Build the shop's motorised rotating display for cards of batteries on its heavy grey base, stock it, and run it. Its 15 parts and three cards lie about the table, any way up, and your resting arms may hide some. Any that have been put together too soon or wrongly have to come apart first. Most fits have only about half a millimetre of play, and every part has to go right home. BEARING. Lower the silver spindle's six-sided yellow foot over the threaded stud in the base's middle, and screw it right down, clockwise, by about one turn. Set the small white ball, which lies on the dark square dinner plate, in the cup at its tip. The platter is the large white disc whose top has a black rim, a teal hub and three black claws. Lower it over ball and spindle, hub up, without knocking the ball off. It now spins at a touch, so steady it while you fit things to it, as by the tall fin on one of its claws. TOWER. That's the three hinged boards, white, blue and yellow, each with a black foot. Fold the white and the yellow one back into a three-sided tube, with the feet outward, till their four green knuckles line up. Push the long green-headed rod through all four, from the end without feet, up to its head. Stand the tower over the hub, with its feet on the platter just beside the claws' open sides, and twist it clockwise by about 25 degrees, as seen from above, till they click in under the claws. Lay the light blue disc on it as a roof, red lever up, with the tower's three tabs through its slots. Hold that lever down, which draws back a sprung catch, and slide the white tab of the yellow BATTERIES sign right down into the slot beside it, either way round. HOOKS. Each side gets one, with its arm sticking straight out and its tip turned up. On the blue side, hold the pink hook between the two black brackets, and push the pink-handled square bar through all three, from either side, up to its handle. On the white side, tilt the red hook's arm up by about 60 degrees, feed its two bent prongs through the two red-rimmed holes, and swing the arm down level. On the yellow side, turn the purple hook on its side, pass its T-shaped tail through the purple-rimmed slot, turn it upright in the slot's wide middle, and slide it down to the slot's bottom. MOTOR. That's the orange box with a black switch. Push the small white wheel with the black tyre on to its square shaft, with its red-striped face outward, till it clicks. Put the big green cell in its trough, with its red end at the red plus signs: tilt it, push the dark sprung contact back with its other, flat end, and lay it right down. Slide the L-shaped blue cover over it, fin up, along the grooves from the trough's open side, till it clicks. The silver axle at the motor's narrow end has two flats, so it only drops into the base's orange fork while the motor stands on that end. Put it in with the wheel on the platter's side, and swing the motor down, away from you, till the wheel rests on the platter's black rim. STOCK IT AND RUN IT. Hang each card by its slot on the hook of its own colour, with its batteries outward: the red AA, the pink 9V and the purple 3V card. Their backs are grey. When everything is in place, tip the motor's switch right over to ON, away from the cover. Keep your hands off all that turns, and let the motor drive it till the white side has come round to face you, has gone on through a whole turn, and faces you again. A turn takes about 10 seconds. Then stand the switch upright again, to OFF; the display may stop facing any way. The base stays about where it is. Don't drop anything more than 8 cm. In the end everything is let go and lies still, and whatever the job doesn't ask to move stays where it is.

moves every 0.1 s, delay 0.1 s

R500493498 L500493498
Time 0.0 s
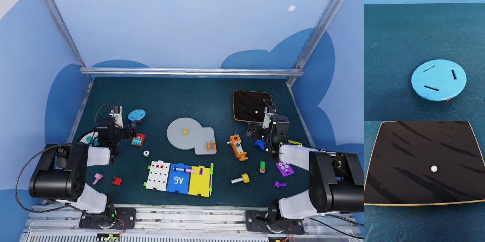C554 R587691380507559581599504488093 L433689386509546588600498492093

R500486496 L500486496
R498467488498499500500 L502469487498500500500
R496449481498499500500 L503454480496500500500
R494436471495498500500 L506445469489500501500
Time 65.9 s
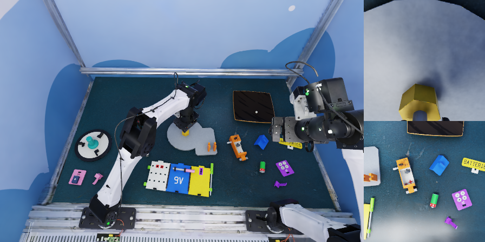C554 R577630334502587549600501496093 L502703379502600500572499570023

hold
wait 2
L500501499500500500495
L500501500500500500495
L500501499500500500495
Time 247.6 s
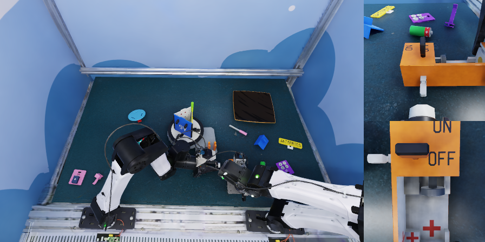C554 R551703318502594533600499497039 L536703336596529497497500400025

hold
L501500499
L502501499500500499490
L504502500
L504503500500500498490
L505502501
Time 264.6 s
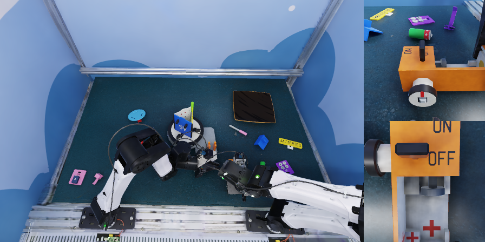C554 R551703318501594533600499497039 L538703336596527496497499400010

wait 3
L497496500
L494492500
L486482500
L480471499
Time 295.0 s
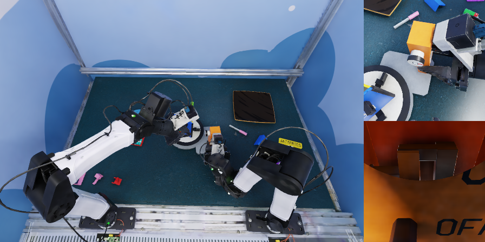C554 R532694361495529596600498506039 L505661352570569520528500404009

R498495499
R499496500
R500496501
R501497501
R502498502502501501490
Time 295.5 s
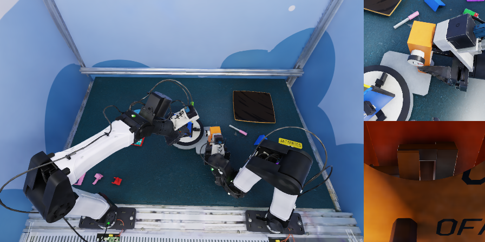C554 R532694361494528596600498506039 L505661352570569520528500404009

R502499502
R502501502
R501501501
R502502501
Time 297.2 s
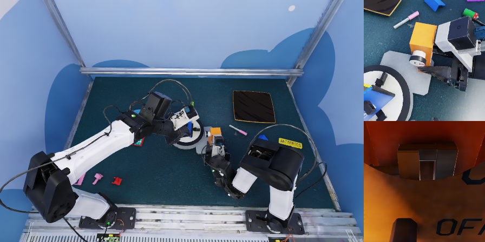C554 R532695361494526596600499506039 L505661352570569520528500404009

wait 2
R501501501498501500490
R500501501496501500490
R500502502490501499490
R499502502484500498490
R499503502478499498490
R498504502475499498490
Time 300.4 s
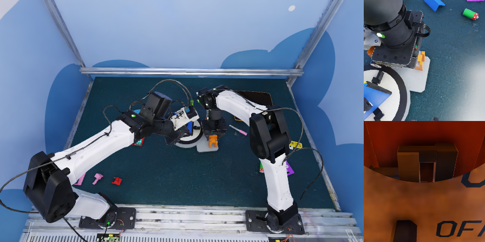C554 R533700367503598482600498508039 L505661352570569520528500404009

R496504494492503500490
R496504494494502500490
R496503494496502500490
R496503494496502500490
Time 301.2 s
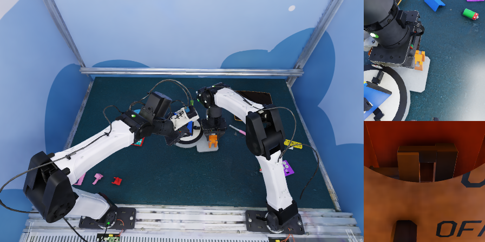C554 R533700367504597476600498507039 L505661352570569520528500404009

R497503494498502500490
R497503495498502500490
R497503495498502500490
R497503495
R498503496
R499503498
R499503499
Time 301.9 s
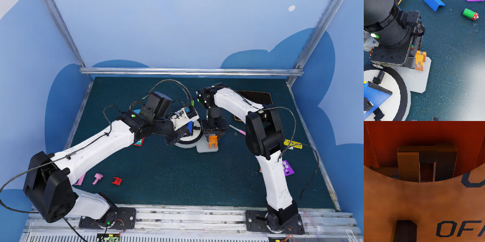C554 R533700366503597475600498506039 L505661352570569520528500404009

R500503499
R500503500
R500503500
R500503500
R500503500
R500503500
R500503500
R500503500
R500503500
R500502500
R500502500
R500501500500500500507
hold
R500500500500500500514
R500500501501499500512
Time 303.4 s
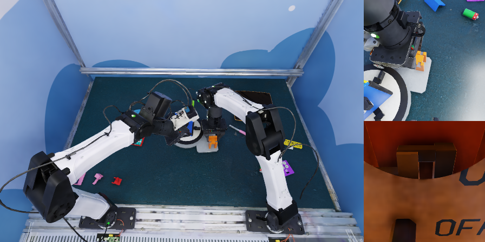C554 R533701365503596474600498504041 L505661352570569520528500404009

R499497502501497501508
R499492502502496502500
R499489502502495502500
R499487503502495502500
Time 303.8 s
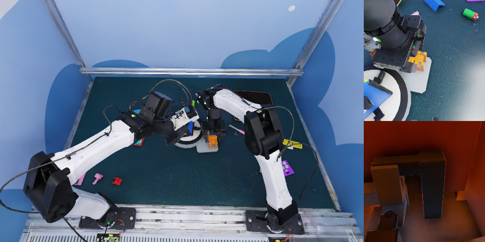C554 R533702365504596473600496501051 L505661352570569520528500404009

R499479504501494503500
R498472506501494503500
R497462509502494503500
R495455512504494504500
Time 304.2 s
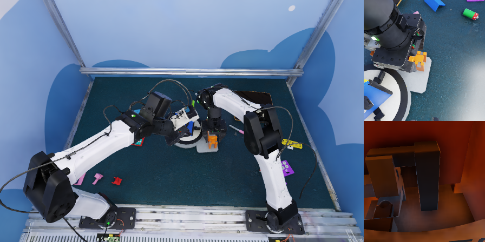C554 R533701365505595471600495500051 L505661352570569520528500404009

R495457512505494504500
R497463509504494504500
R499473506503494504500
R499480505503494504500
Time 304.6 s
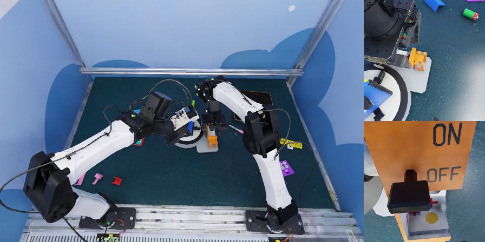C554 R532693367505596471600495500051 L505661352570569520528500404009

R499482506504494504500
R497483508505494505500
R496483509506493505500
R496483509506493505500
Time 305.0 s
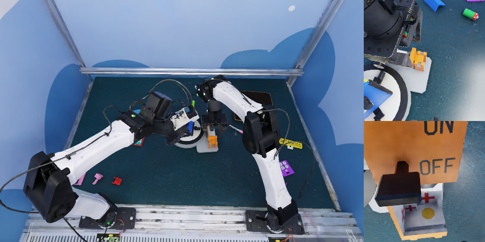C554 R533692366506595469600494500051 L505661352570569520528500404009

R497484508505494505500
R498487505504495504500
R500490502503497502500
R500491500502498501500
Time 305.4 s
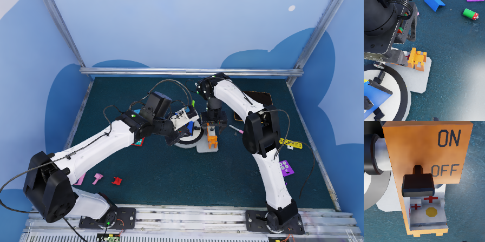C554 R532691368504596472600497504051 L505661352570569520528500404009

R500492500
R499492500
R499494500
R499497500
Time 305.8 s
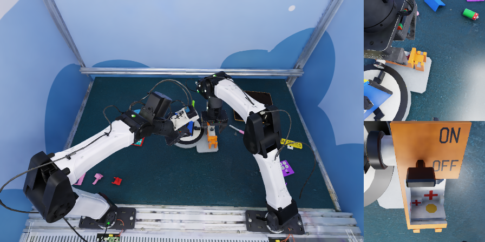C554 R532689369503596474600498506051 L505661352570569520528500404009

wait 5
R501501498
R501501498
R501501498
R501501498
R507498498501501500500
R512496498503502500500
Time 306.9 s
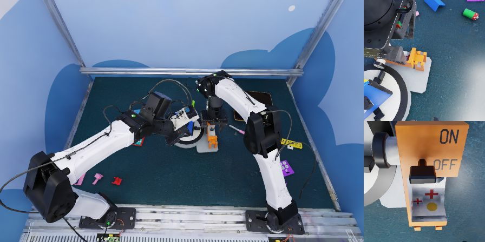C554 R532688369503597475600499506051 L505661352570569520528500404009

R524491495508504501500
R533487500514506502500
R530488506517505503500
R529492510521505503493
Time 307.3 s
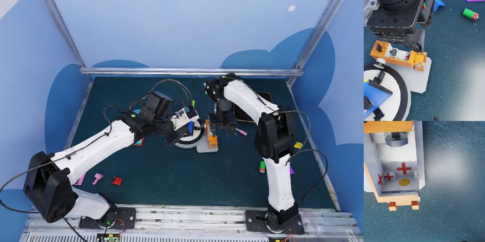C554 R541684362503597475600497501051 L505661352570569520528500404009

R529499508521505502493
R533503503521506501495
R522502511519504502500
R522504511520504501500
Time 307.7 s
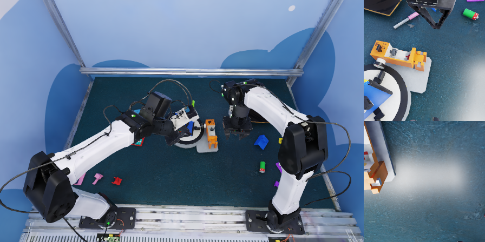C554 R552681356502599488600498495045 L505661352570569520528500404009

R523508508520504501500
R530511499520506500500
R522506506518505500500
R520507508519504500494
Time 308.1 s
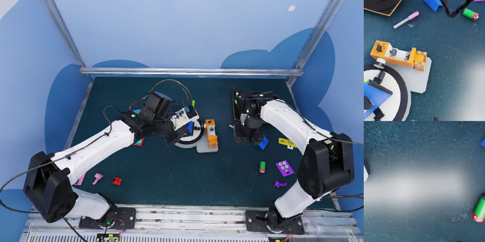C554 R561682350502600499599498488044 L505661352570569520528500404009

R521513506519504499494
R528519496519506499500
R521512503518504499500
R519512507519504499500
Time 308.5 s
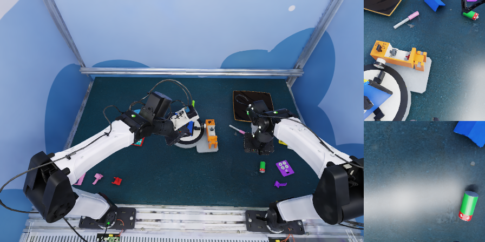C554 R570686343503600509598498482039 L505661352570569520528500404009

R519517506520504498500
R523523498519505497500
R518516504517504497500
R515512510517503498500
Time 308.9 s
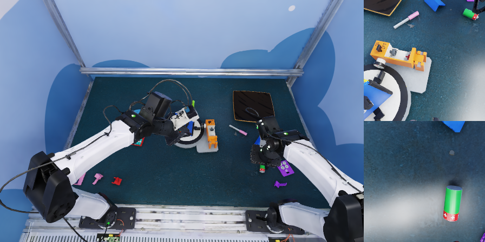C554 R576692335506598520597499476039 L505661352570569520528500404009

R513511513516503498500
R513513509515503497500
R510510510514502497500
R509508512513502498500
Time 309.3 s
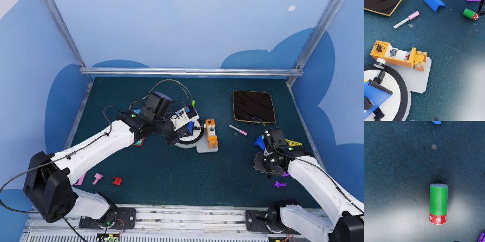C554 R580696332508596527596499472039 L505661352570569520528500404009

R508506513512502498500
R506503515510501498500
R505502515510500498500
R505503514510501498500
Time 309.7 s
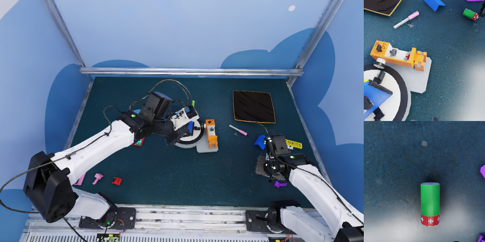C554 R582699331510595531595500470039 L505661352570569520528500404009

R506505512510501498500
R506505512510501498500
R506502513509501498500
R504500515508500498500
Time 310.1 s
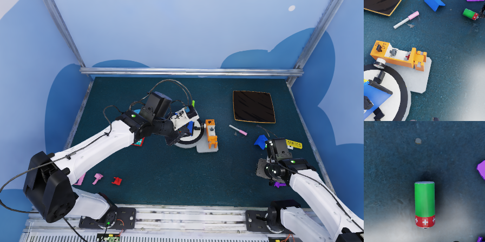C554 R583701329511594533595500469039 L505661352570569520528500404009

R503498516508500498500
R502499516508500498500
R502499515507500498500
R502499515507500498500
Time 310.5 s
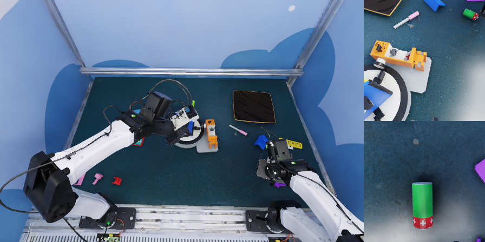C554 R584701329511593534595500468039 L505661352570569520528500404009

R501498515507500499500
R500498513506500499500
R500498510504499500500
R500498507
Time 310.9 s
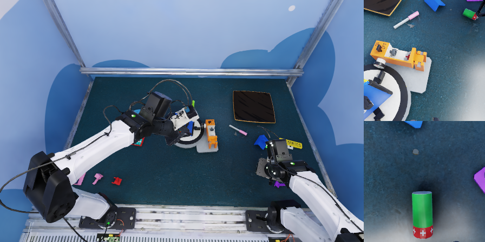C554 R584701332513592538595500468039 L505661352570569520528500404009

R500499504
hold
hold
hold
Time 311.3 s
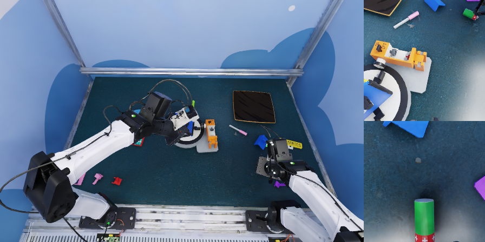C554 R584701333513591540595500469039 L505661352570569520528500404009

hold
hold
hold
R498500499
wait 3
R499502500
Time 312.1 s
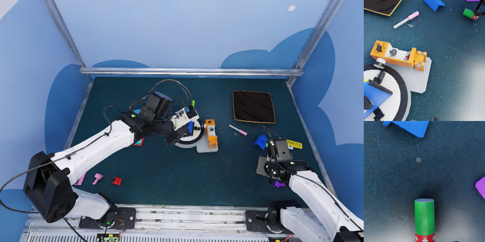C554 R584701333512591540595501469039 L505661352570569520528500404009

R500505501
R501510503
R501513506
R502513507
R501508508
